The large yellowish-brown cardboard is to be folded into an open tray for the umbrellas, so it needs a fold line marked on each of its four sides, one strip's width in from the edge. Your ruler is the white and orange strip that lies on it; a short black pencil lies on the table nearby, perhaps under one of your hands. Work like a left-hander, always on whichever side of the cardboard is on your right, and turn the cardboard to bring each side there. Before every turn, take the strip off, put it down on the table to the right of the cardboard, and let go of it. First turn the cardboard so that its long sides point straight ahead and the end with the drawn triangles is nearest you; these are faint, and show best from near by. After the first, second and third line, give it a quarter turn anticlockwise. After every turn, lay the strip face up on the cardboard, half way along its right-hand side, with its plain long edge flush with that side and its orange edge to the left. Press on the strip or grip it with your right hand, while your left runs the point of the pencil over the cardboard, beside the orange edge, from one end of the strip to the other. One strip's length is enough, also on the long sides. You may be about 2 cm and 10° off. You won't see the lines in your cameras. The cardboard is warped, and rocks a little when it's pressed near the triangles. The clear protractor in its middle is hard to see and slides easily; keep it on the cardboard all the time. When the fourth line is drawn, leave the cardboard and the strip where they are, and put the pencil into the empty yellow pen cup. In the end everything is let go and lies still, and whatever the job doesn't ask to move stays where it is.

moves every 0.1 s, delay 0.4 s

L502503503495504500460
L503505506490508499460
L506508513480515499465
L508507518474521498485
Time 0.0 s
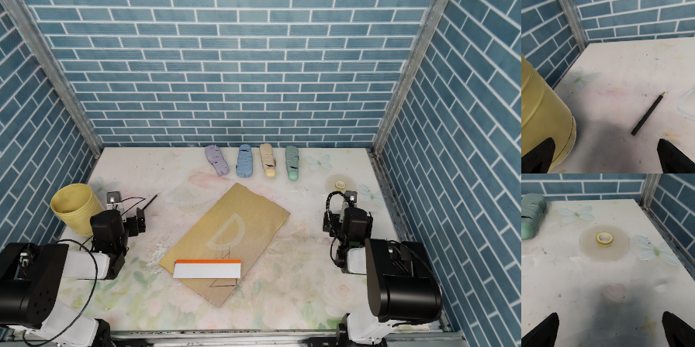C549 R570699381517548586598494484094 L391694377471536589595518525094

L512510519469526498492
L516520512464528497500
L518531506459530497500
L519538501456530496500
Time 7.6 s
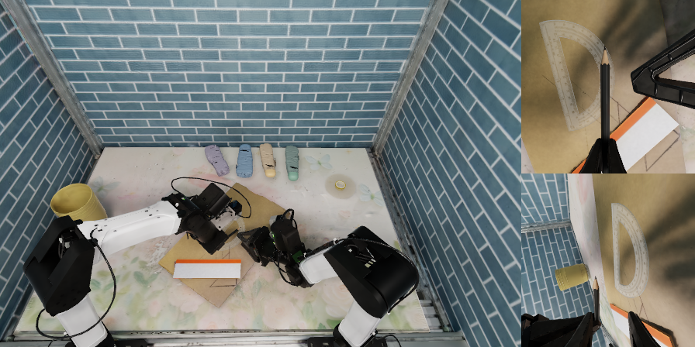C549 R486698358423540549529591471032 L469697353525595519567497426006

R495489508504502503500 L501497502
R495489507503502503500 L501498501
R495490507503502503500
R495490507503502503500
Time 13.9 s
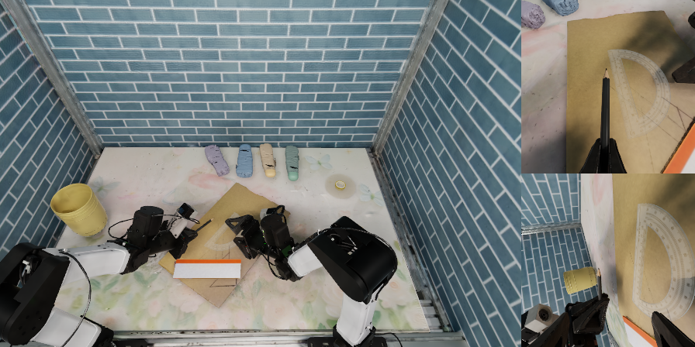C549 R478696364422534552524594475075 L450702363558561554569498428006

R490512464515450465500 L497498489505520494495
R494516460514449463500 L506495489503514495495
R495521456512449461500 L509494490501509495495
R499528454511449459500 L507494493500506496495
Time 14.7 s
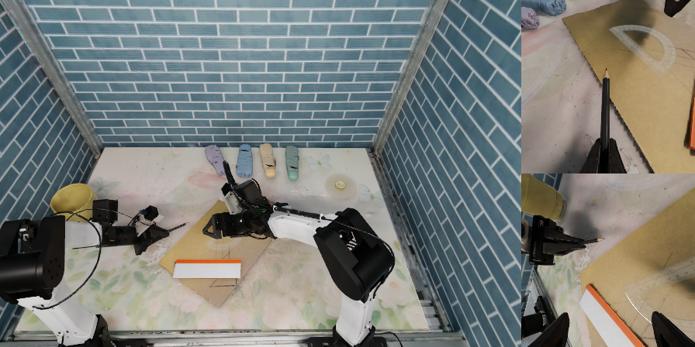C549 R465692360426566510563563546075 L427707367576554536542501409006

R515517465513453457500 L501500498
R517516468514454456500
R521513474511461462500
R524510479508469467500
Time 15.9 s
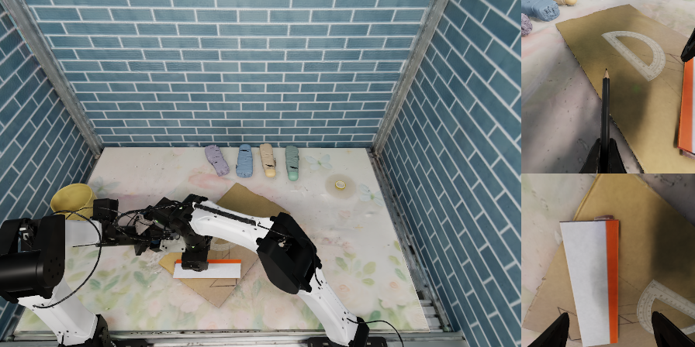C549 R457700343496600505501495600075 L428706366579551532538498408006

R507502496498500497500
R503502498
R501502499
hold
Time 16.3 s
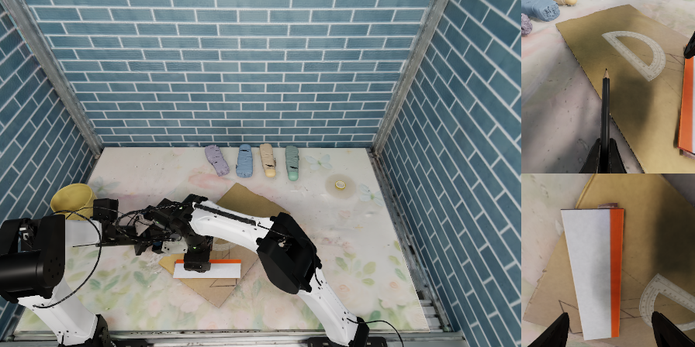C549 R460700342500600503500497600075 L428706366579551532538498408006

hold
hold
hold
hold
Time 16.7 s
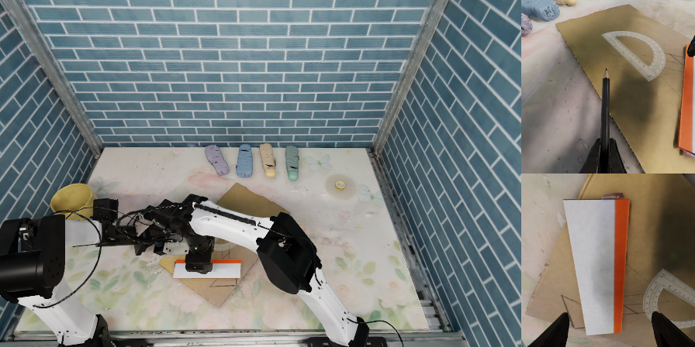C549 R461700342502600502500498600075 L428706366579551532538499408006

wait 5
R501509498
R503518496
R504524495
R501521496
R495514500502500504500
R492508502503500505500
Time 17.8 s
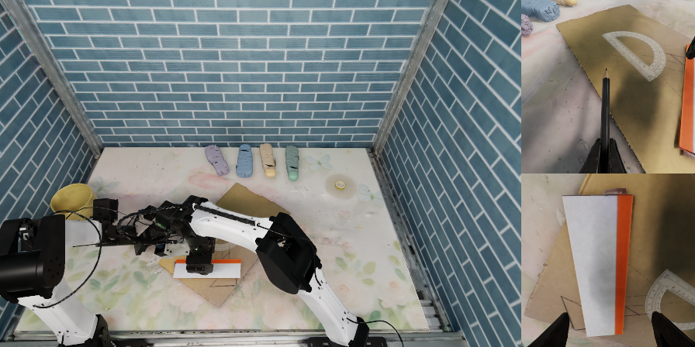C549 R462703341503600501500499600075 L428706366579551532538499408006

R490503503503500505500
R492504502502500504500
R492504502502500504500
R492503502502500504500
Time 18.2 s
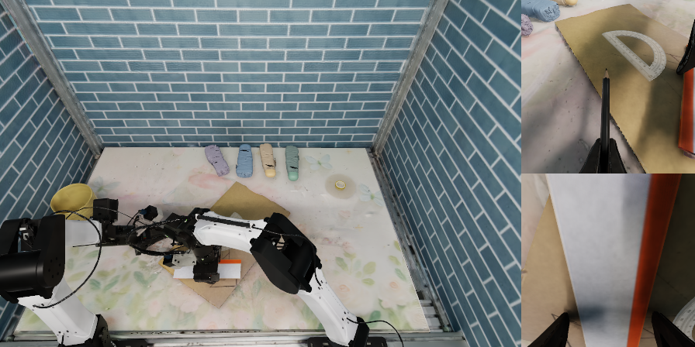C549 R465712339507600499500501600075 L428706366579551532538499408006

R492503502502500504500
R492503502502500504500
R492503502502500503500
R492503502501500503500
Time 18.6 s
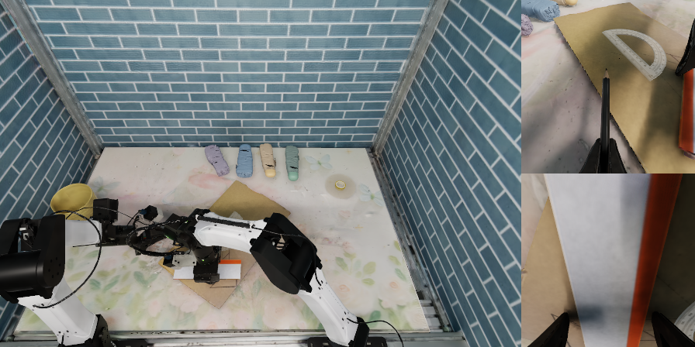C549 R465713339506600500500500600075 L428706366579551532538499408006

R492503502501500503500
R492503502501500503500
R492503502502500503478
R492503502502500503478
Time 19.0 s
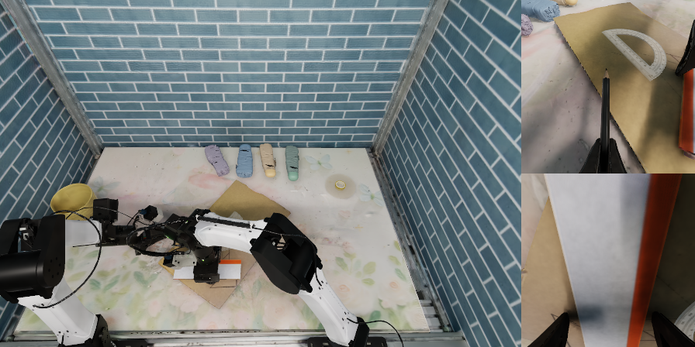C549 R465713339506600500500500600075 L428706366579551532538499408006

R494503501501500503488
R495503499500500502495
R495503499500500502495
R495503499500500502495
R495496499500500502505
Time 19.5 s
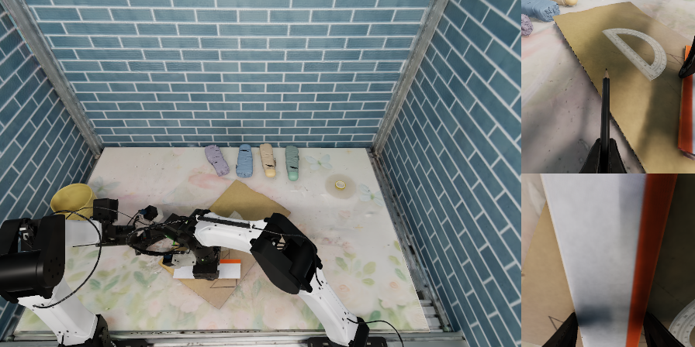C549 R465713340505600501500499600058 L428706366579551532538499408006

R495490499
R506476502
R517462504
R537462509500497502500
R555465512500493502500
R567473514499490502500
R564480516500488503500
R559483515500486504500
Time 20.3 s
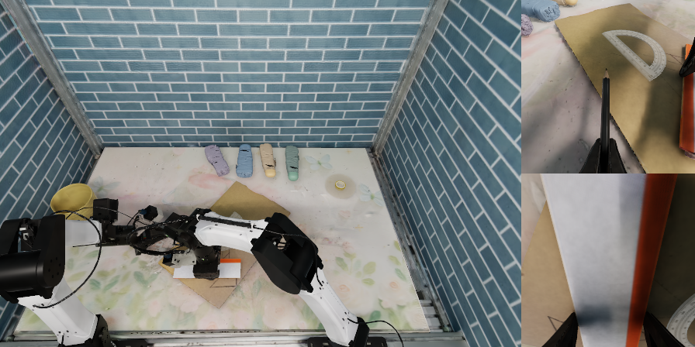C549 R465712340504600501499499600058 L428706366579551532538499408006

R556484514501485505500
R556484514501484505500
R556485515501483505500
R557486515501483504500
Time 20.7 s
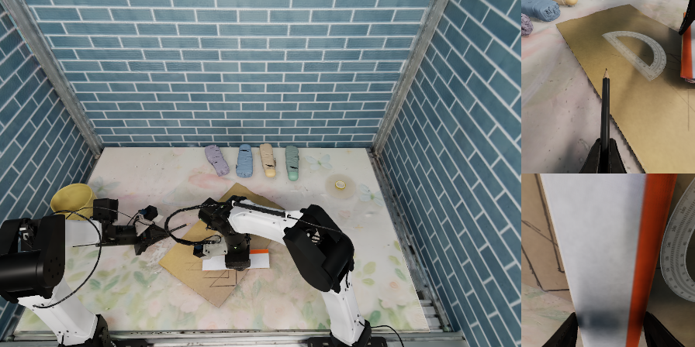C549 R488707345506600499495502600058 L428706366579551532538499408006

R557487514501483504500
R558487513501482503500
R558487513501482503500
R558487512501481503500
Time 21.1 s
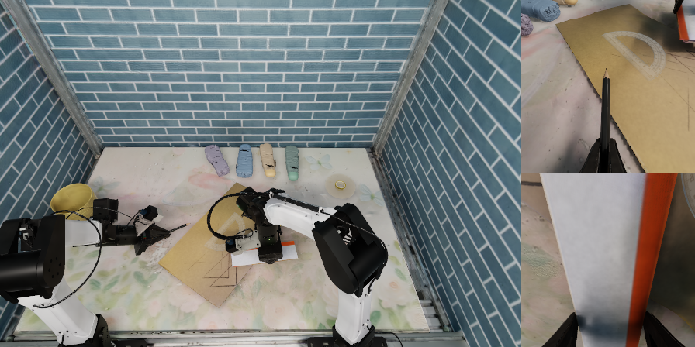C549 R509706350505600498485503599058 L428706366579551532538499408006

R558488511500481503500
R557494510501484503500
R556499509501487502500
R535509505501490502500
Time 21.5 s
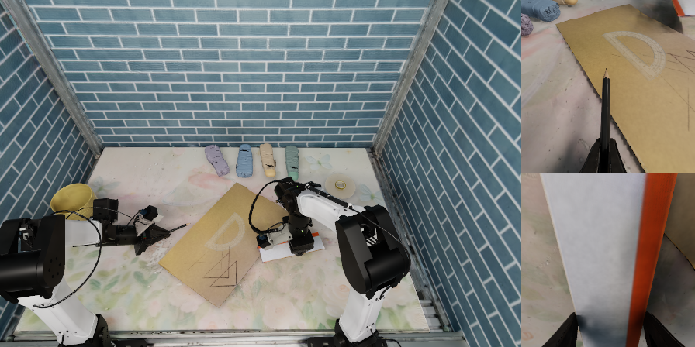C549 R530706356505600497476504597058 L428706366579551532538499408006

R515517501500491502500
R499520498499492502500
R496516498500495502500
R496506500501497502500
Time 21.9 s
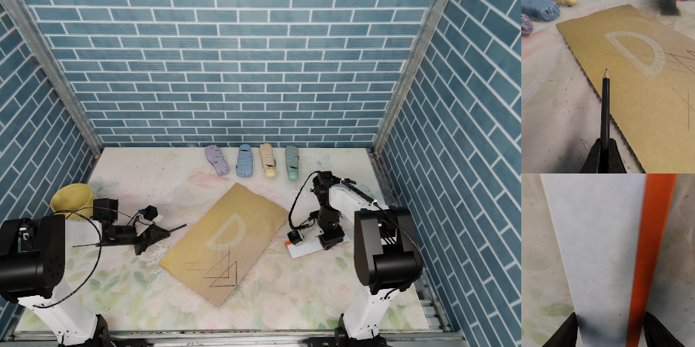C549 R551707361504600498468503595058 L428706366579551532538499408006

R496499500
R496497499
R496497497
R497497496
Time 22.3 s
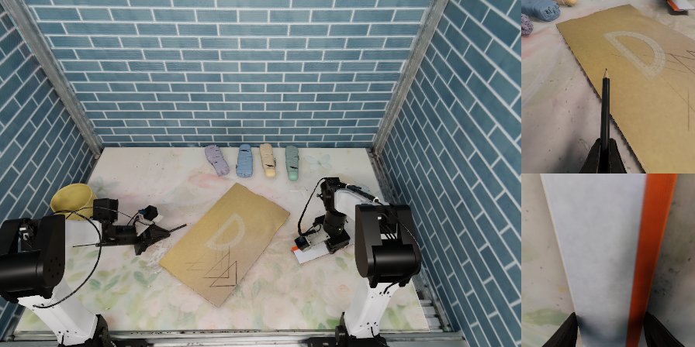C549 R553713360504600496463505593058 L428706366579551532538499408006

R497497495
R497497495
R498497495
R499497496
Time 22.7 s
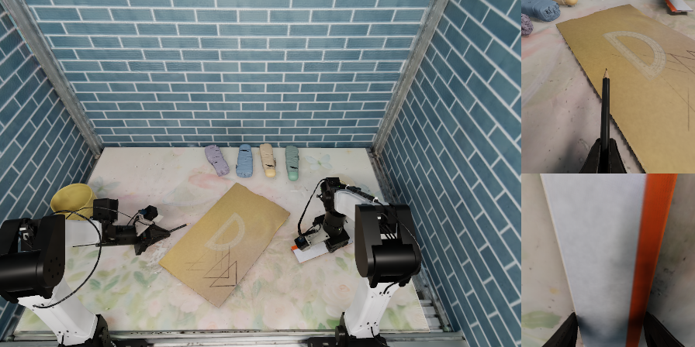C549 R553714362503600499463502593058 L428706366579551532538499408006

R499497497
R500497499
R500497501
R500497501
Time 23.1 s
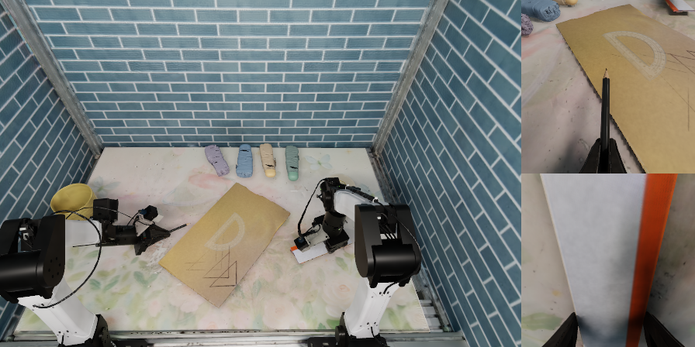C549 R553714361502600498462503592058 L428706366579551532538499408006

R500497502
R500497502
R500497502
R500498502
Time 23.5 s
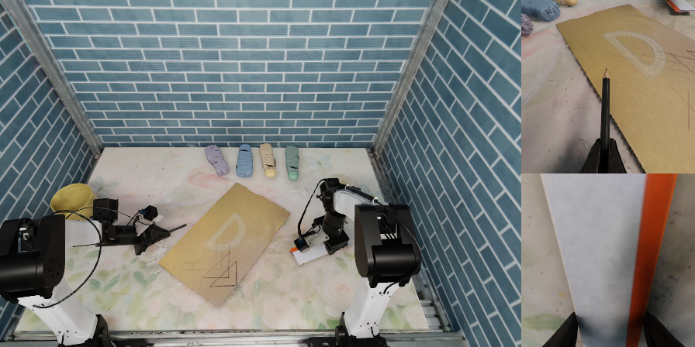C549 R552714360502600496462504592058 L428706366579551532538499408006

hold
hold
hold
R500503501
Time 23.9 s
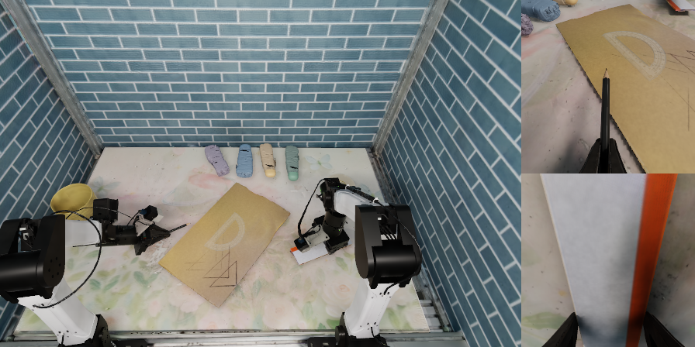C549 R552713360502600497462504592058 L428706366579551532538499408006

R500507501
R500506501501500500515
R501506501500500500515
R501506500500500500510
R501506500
R501506500
R501506500
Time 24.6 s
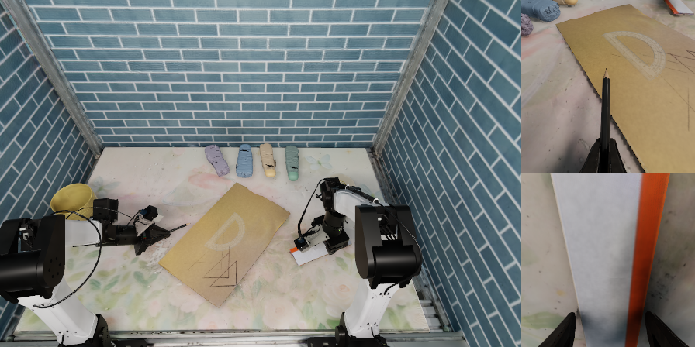C549 R552713360502600498461503592067 L428706366579551532538499408006

R501494499
R501482499
R499471499499502502500
R498461501500503505500
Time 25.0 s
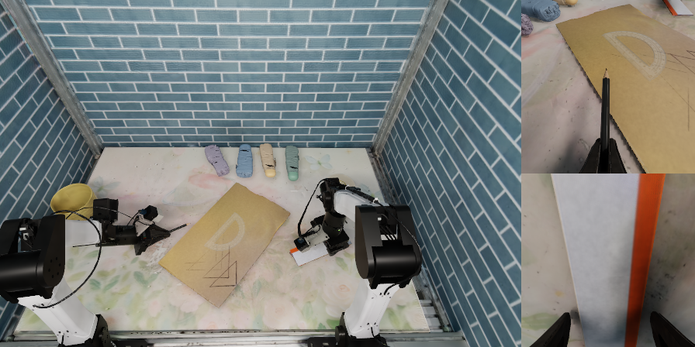C549 R552714361502600498461502592072 L428706366579551532538499408006

R478464501499510519500
R459473496496517532500
R443486493493522542460
R434491494492525548460
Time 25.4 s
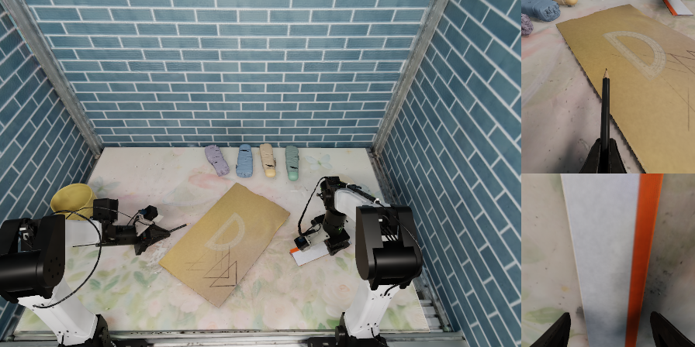C549 R552710361501600498461503592072 L428706366579551532538499408006

R429494496492527551460
R428494501494528552466
R429492508496529553475
R429490514499528554500
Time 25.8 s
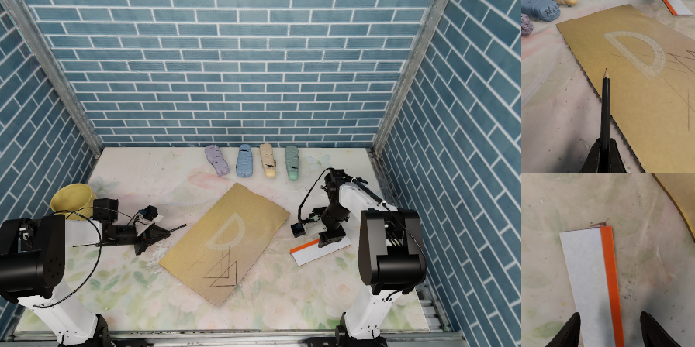C549 R541704360474597497474496596044 L428706366579551532538499408006

R445495519502521541500 L501508499
R463498523504513528500 L502516499
R480497528506507517500 L502520498
R489502521505504511500 L502521496
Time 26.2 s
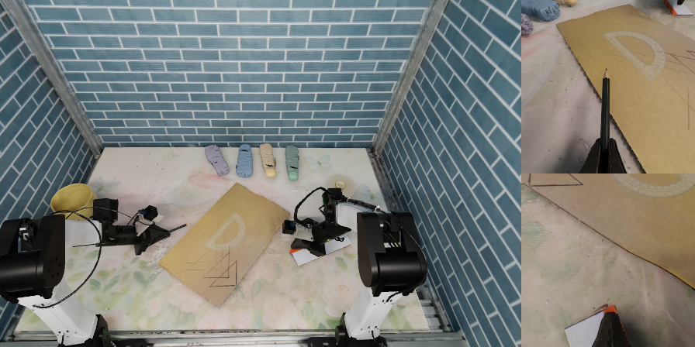C549 R523709355434575501503502600000 L428706366579551532538499408006

R493504512503502507500 L503517496
R495506507502501505500 L503514497
R496506505501500504500 L503512496
R496505503501500504500 L502512495
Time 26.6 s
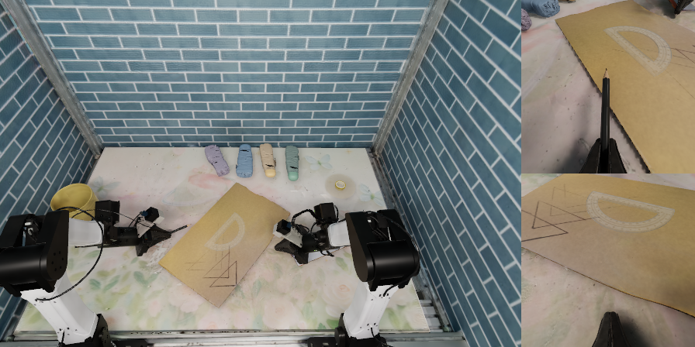C549 R512711357418557511517505598000 L428709366579551533539499408006

R497504502 L502509495
R498504500 L503507494
R499504500 L503505494
R499505500 L503505493
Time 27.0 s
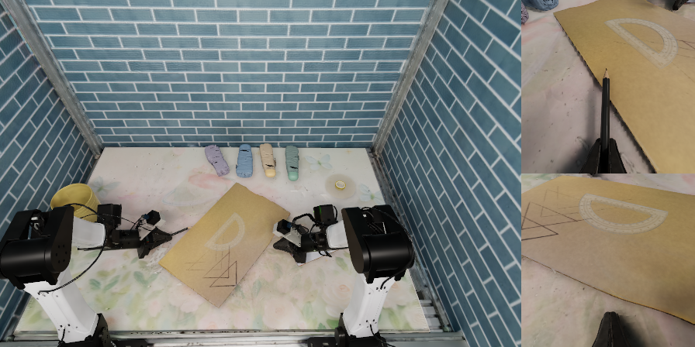C549 R511713359417553513517503598000 L428713367579551533539500408006

R499504500 L503505493
R499504500 L503505493
R500504499 L502504494
R500504499 L501504494
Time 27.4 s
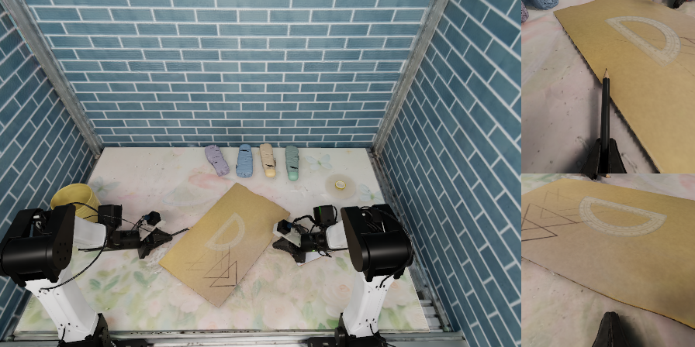C549 R511713360416552514517501599000 L428714367579551534539501408006

R501504499 L501504494
R501504498 L501504495
R501504498 L501504495497501500494
R501504498 L501504495497501500495
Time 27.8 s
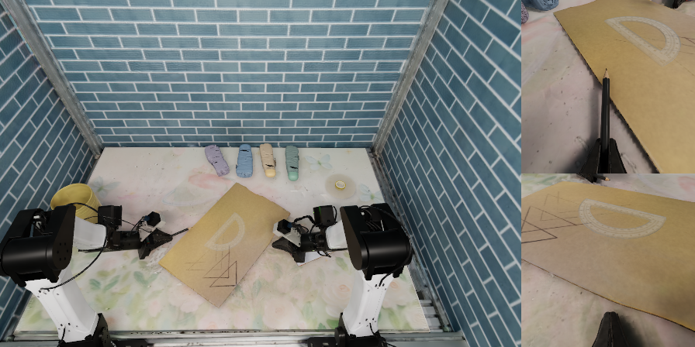C549 R511713360415550514517502599000 L428714367579551534539501408006

R501504498 L501504495
R501504498 L501503496
R501504498 L501503496
R501504498 L500503497
R501504498 L500503498
R501504498 L500503498
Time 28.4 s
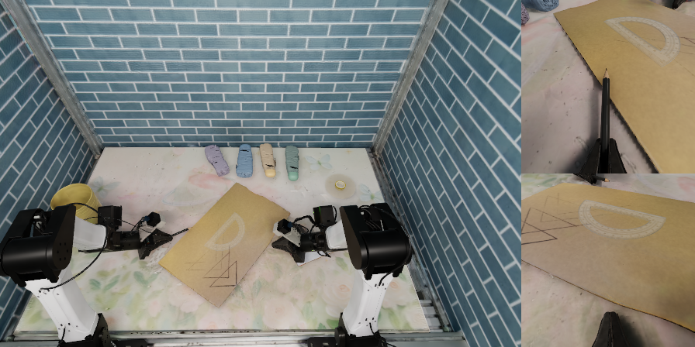C549 R510713360414550514517502598000 L428714367579550534539502408006

R500503501 L502502496
R498501503 L504501493499501500495
R498501507 L506502487499504500495
R498501511 L508502483500506499495
R500501516 L509502477500509500495
R502501520 L509502472499512500495
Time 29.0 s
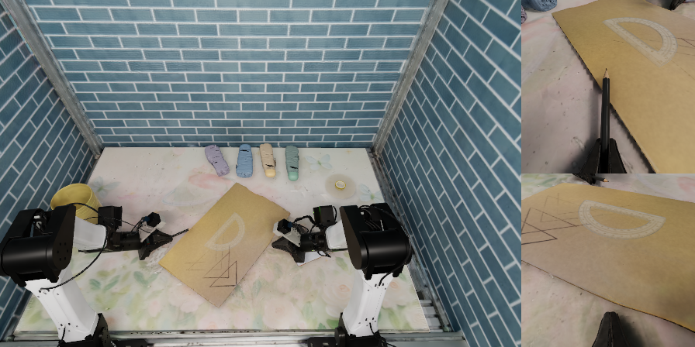C549 R510713360414550514517502598000 L428714366580550534538501408006

R502501522 L510502469498512501495
R502501524501501497500 L510502467498512502495
R502501525502501496500 L511502467498509502495
R502501526502501496500 L512502467499506502495
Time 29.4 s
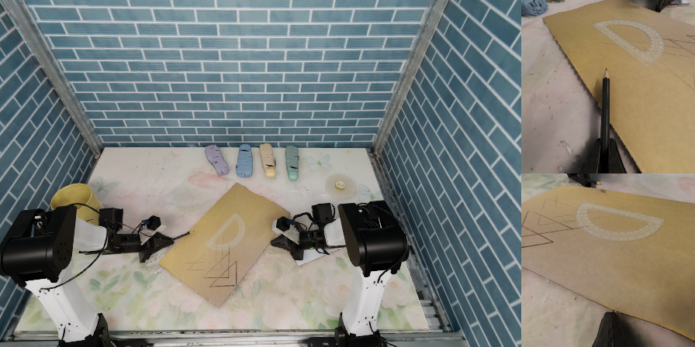C549 R509713362414549512517504599000 L430714363583548529533501406006

R500501526503501496500 L513502468499504502495
R498501525503501497500 L512502472499502502495
R495501524502501497500 L512502476
R493501524502501497500 L512502479
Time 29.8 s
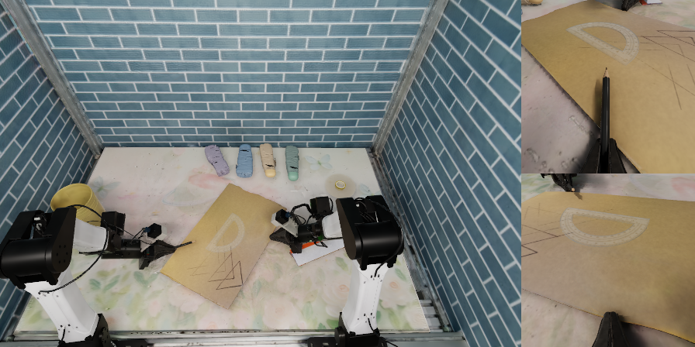C549 R509713368414549511517506598000 L433714356585548521524500403006

R490501523 L512502481
R489501522 L512502483500499503495
R488501520 L511501486500501503495
R487501518 L510501489500504503495
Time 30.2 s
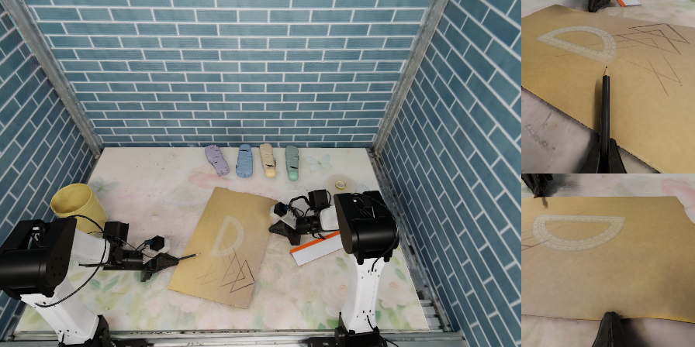C549 R508713375414550513517504598000 L438714346587547517519500402006

R489501513 L507501494501503503495
R490501509 L505502496501503503495
R496498505 L500502498501501503495
R501494503 L495502499501500503495
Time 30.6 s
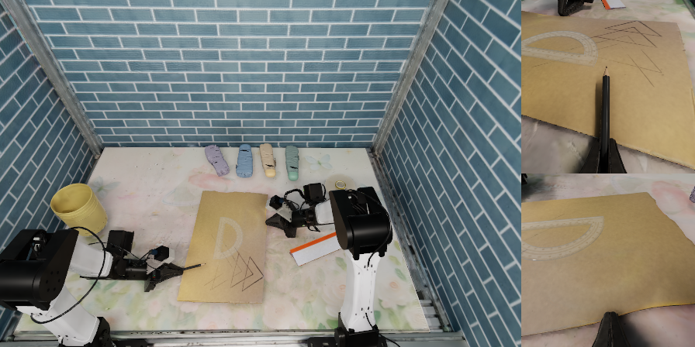C549 R505713381415551514518503598000 L442714339587547514516499401006

R507482502 L492502500501500503495
R512469503 L490502499
R510470503 L491502499500499503495
R507471505504499501500 L493502501500499503495
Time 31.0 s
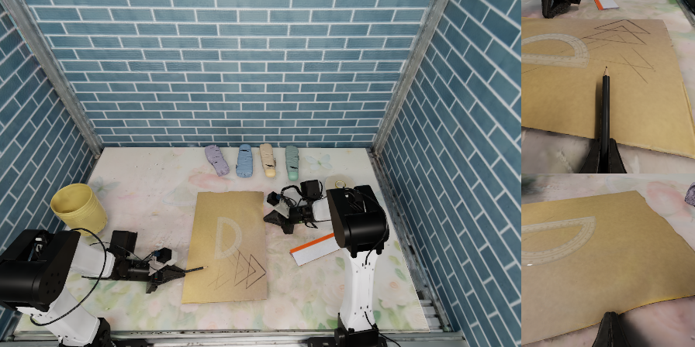C549 R504713384415551515519503598000 L444714338587547512513499401006

R503473508507498501500 L495502503501499503495
R501474510508498502500 L495502504501499503495
R500473512509498502500 L495502504501498503495
R500473512510498502500 L495502504500498503495
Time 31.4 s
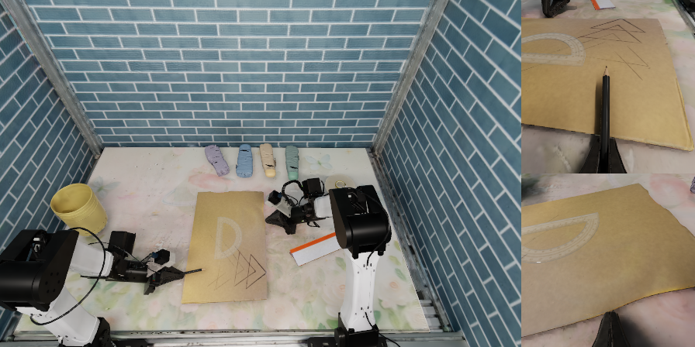C549 R506712382416554511519510598000 L443714336588547510512499401006

R500476511509499502500 L496501504501498503495
R500483507507499502500 L496501504501498503495
R499492503503499502500 L496501504501498503495
R499498500 L497501504501498503495
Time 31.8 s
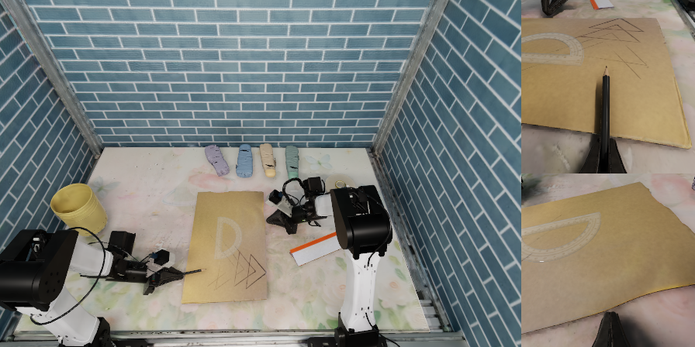C549 R506711382417554510519510598000 L443714336588547510511499401006

L497501504501498503495
L496501504501498503495
L496501504501499503495
L496501504501499503495
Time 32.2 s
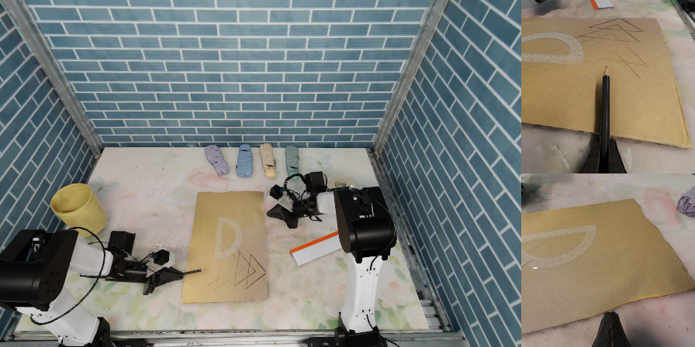C549 R506706385416553513518504598000 L443714336588547509511499401006

L497501504501498503495
L497501505502498502495
L497501505502498502495
R500502500 L497501505502498502495
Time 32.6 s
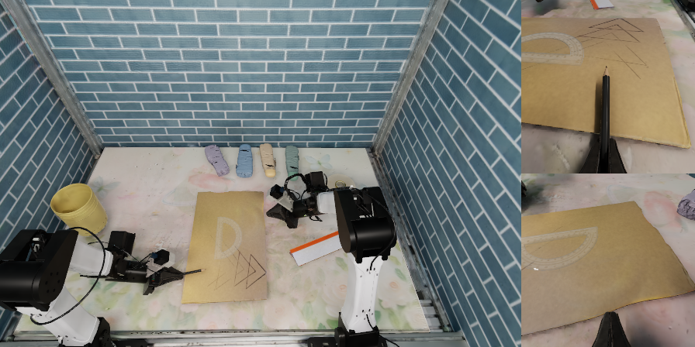C549 R506705384415552513517504598000 L443714336588547509511498401006

R500493500497504499500 L497495505502498503495
R500485500495508499500 L497489505502498503495
R506478498487521498500 L497478505502498502495
R513474495480533497500 L498468507503499501495
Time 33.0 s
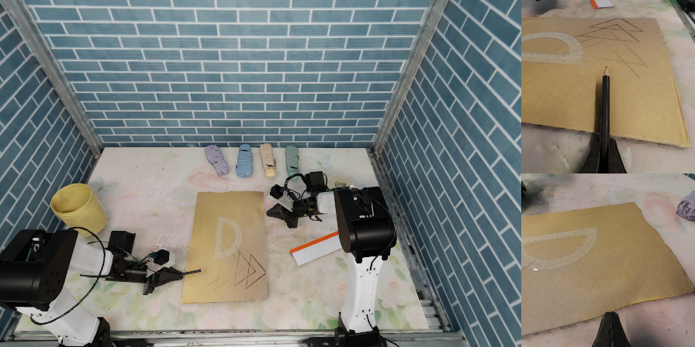C549 R506705385415552513517503598000 L443714336588547509511498401006

R522482490474543496540 L500461511504499499495
R526491490471547496540 L500459514504499499495
R531502489469550496540 L501461512493493502495
R534507488468551495537 L502461509482487505495
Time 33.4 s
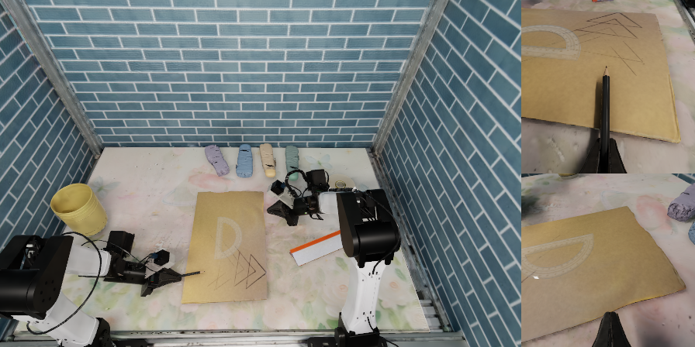C549 R507702385416551516523506597000 L442714334586551508512496401006

R537510486467552495529 L507462509474483507495
R538511483467553495512 L511463508469481509495
R540514480466553495500 L516469507466478510495
R541516476466553495500 L519472507465477510495
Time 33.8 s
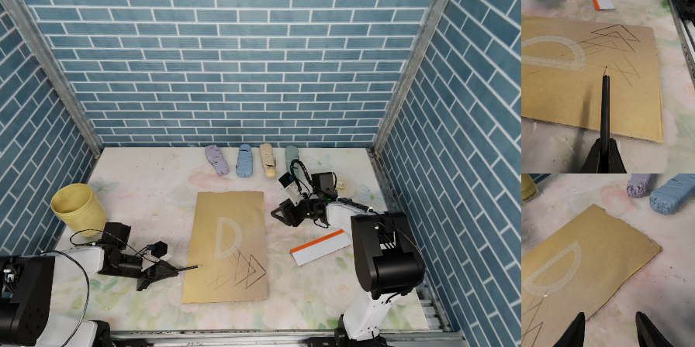C549 R514694381429561536562528573055 L441704335583555508516490402006

R542516475466553494500 L523476507465475510495
R541510476467553493500 L524479509465475510495
R541505478469552493500 L526481509466474511495
R541505476469552493500 L528481510466474511495
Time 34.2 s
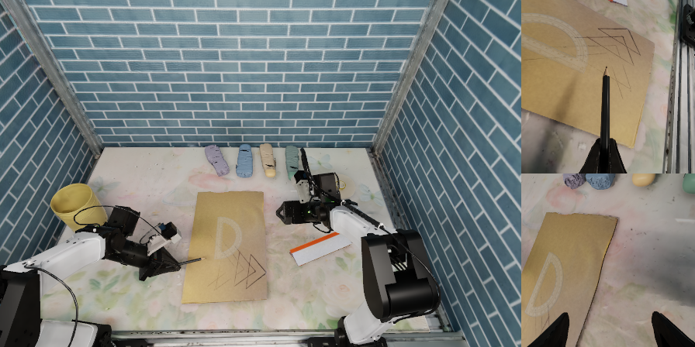C549 R523693378450574545587542528075 L444697334576565499532462413006

R542511472468552492500 L529481509467475510495
R543518469466552492500 L530481509467475510495
R543523468465552491500 L531481508467475510495
R542523468465551491500 L532480507467475510495
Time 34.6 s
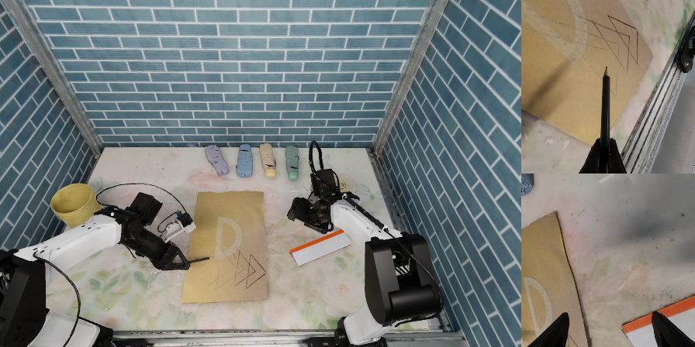C549 R531695374469587539589541479075 L450694333568573488552442438006

R537522470472540491500 L528481507473479507495
R533520470479529491500 L523482505478482504495
R524513475486517492500 L517482504487487500495
R517509481490510492500 L514483505494491496495
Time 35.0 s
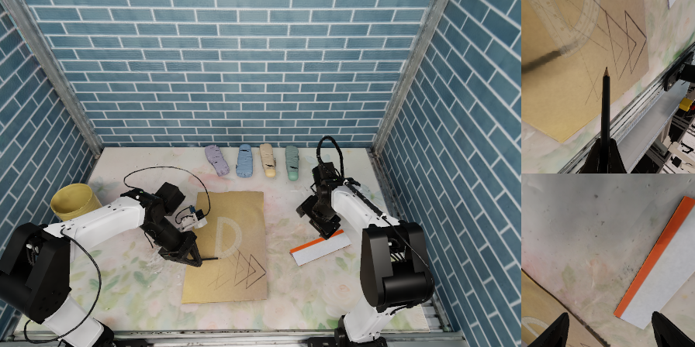C549 R540697369485596522568526432075 L458691333560576474571435474006

R512509484492505492500 L513483506499495494495
R511509485493503492500 L513484508501497493495
R511509486493502493500 L513484509502498493495
R511509486493502493500 L513484509503498492495
